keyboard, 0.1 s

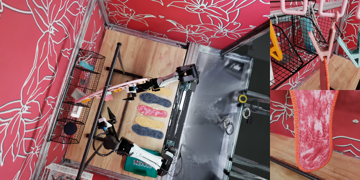R -86 1129 90, -97 8 -25, -25 1 97, 93. L -180 933 -32, -34 7 94, 94 -6 34, 52. Camera 1314, 0 100 10, 100 0 0

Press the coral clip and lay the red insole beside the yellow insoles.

R> s1 L> x1
